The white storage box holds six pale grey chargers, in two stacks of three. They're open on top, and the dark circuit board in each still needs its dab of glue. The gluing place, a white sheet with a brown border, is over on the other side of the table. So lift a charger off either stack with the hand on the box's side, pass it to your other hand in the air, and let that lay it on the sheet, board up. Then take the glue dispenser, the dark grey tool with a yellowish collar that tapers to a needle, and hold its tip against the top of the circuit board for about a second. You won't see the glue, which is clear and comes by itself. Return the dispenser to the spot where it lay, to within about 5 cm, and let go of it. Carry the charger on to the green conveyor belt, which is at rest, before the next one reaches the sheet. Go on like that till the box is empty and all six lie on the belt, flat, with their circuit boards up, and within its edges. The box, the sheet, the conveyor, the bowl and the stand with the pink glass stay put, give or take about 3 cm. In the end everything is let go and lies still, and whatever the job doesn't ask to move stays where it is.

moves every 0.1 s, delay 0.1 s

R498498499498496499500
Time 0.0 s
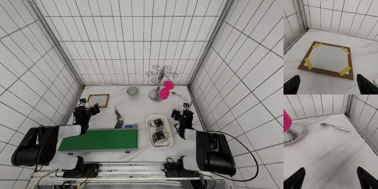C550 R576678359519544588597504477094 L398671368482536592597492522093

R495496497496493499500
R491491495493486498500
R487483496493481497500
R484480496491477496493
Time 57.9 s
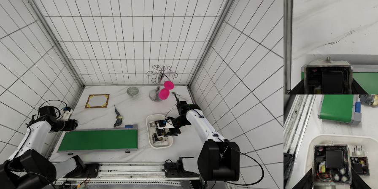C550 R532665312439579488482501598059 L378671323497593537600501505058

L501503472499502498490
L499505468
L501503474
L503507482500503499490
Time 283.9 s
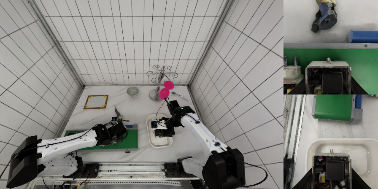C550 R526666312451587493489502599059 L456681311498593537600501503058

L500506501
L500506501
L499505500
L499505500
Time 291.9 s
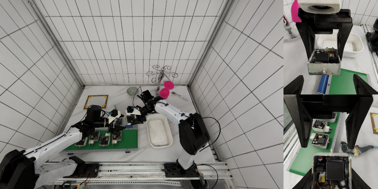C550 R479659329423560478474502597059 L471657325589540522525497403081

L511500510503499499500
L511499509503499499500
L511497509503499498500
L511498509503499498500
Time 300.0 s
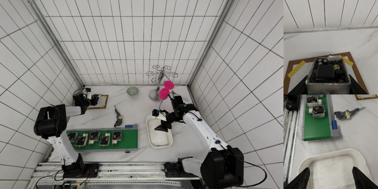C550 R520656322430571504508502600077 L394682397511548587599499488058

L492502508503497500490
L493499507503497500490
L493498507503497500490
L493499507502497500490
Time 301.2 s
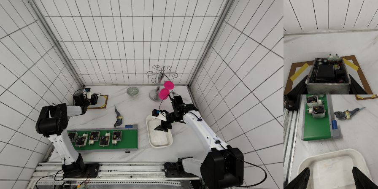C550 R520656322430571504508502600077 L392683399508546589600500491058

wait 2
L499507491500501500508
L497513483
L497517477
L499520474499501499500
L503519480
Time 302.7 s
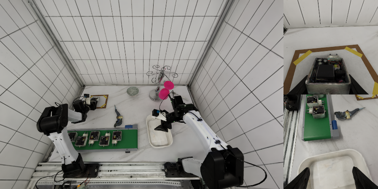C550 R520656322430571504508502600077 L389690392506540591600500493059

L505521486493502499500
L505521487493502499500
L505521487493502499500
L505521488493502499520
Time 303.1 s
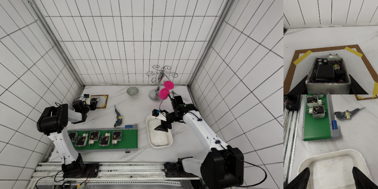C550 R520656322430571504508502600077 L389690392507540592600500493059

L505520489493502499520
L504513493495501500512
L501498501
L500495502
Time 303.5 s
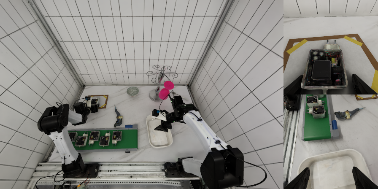C550 R520656322430571504508502600077 L390697388508546588600500491078

L500495502
L500495502
L500495502
L500485499
L499475496
L502457489500499499500
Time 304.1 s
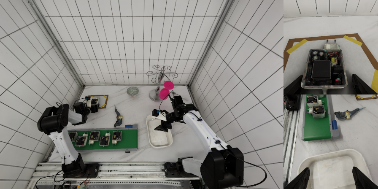C550 R520656322430571504508502600077 L390696387508547588600499491078

L505440484500498500500
L517448483497494499496
L528466483493490498500
L533491483488489497500
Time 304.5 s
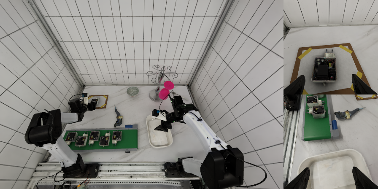C550 R520656322430571504508502600077 L393679384507547588600500493076

L534507480484486497500
L529507479484483497500
L523500483488482498500
L524493486489482498495
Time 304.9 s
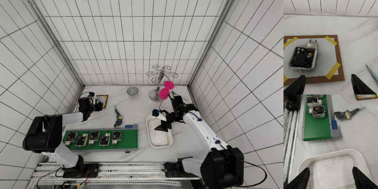C550 R520656322430571504508502600077 L408681377503562579600496500075

L525488489490480498495
L523485492492481499495
L525485489492481499495
L525488486491480499495
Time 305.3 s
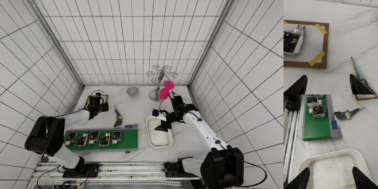C550 R520656322430571504508502600077 L420682373495572569599496511068

L522489487491481499500
L525492487490481499495
L526499485488480499495
L523504484487481500500
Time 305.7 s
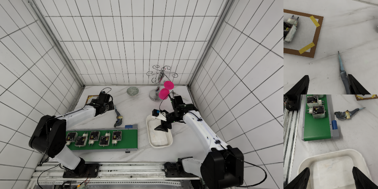C550 R520656322430571504508502600077 L432677370489579561597495524062

L523505482488483500495
L517504483489483501495
L514502486491485502500
L509502490493487502500
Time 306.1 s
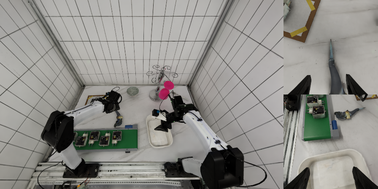C550 R520656322430571504508502600077 L442678365484586548593497536056

L506504491495489502500
L504505494496491503500
L504505496497492503500
L506504498498494502500
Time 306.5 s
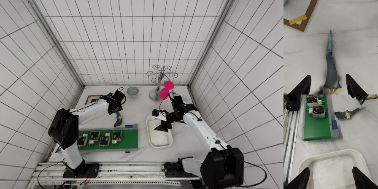C550 R520656322430571504508502600077 L446679362481590540590500543056

L503502499500495502500
L501503501501496502500
L500505503501496502500
L500507503501497503500
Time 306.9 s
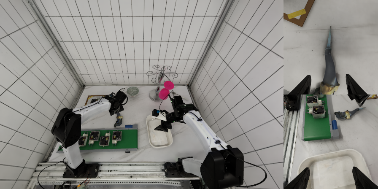C550 R520656322430571504508502600077 L447681361480591538589500546056

L500507504502498503500
L500504504502498502500
L499501504502498502500
L498501504502498502500
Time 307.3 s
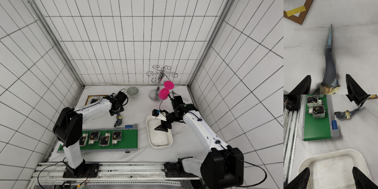C550 R520656322430571504508502600077 L448682361480591536589501546056

L499501504502498502500
L499501504502498502500
L499501504502499502500
L499500504502499502500
L500498503
L501498502
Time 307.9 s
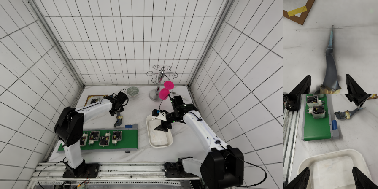C550 R520656322430571504508502600077 L447683361477590537588503548056

L501498502
L501499501
hold
hold
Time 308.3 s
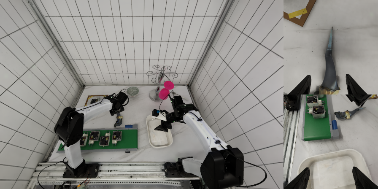C550 R520656322430571504508502600077 L447683362477590538588502548056

hold
L498510503
L497520506500502500500
L497531505
L496538502
L495535499
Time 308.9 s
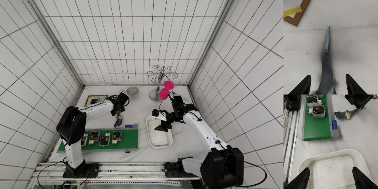C550 R520656322430571504508502600077 L448688363478589539588501547056

L495529500
L496520501
L495516501
L494512499499501500495
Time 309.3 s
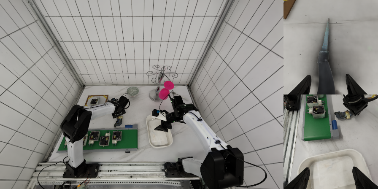C550 R520656322430571504508502600077 L448695364478589539588501547056

L493509497498501501495
L493508496
L493507496
L493507496
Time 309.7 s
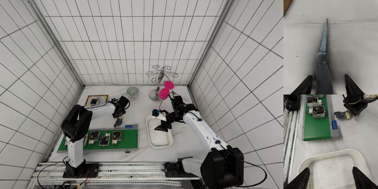C550 R520656322430571504508502600077 L449696364479589540588500547052

L493507495
L494506495
L496505496
L499502498
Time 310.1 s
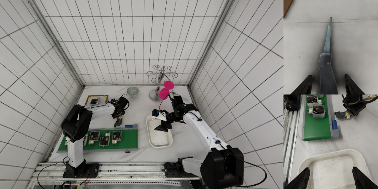C550 R520656322430571504508502600077 L447698363478589539589502546052

hold
hold
L501500499500500499490
L501500500500500499490
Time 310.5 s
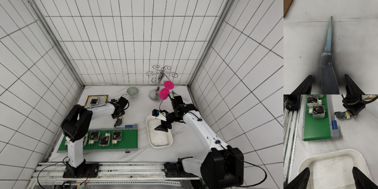C550 R520656322430571504508502600077 L447698363477589539589503546050

L501500499500500499495
hold
hold
hold
L500500499500500500477
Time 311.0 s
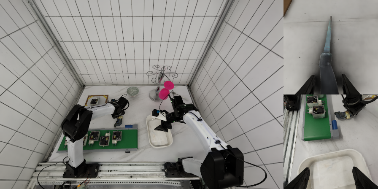C550 R520656322430571504508502600077 L447698363478589539589502546043

L500500499500500500477
L501500499500500499486
L501500499500500499486
L501500499500500499486
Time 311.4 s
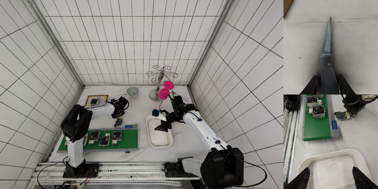C550 R520656322430571504508502600077 L446698363478589539589502546034

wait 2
L501489499
L501478499
L499456500
L496435501499500499490
L483431506499499498490
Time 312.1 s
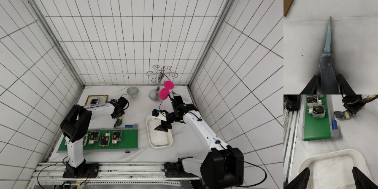C550 R520656322430571504508502600077 L446697361477591535589505545034

L471433513502499497490
L460444513501499497490
L455459509499501498490
L458467509499503498490
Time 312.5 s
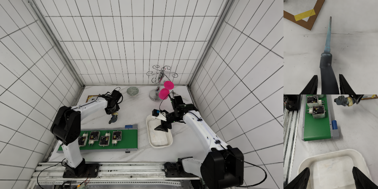C550 R520656322430571504508502600077 L437684363480593530587503549034

L460468511500504497490
L474469512502504498490
L473468512503504498490
L470467514503504497490
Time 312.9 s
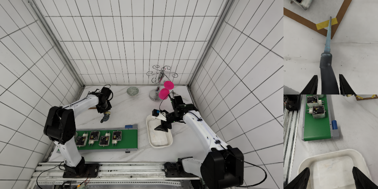C550 R520656322430571504508502600077 L423683363482596522587505549034

L463466516503504496490
L469466516504503498490
L470467515504503499490
L474470513503504499490
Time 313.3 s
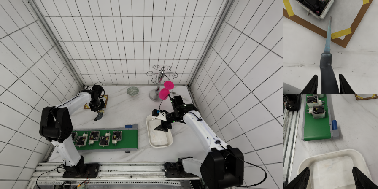C550 R520656322430571504508502600077 L412681364485597518587504550034

L474473513502504498490
L474476512502503499490
L477482511502503500490
L483489509501504501490
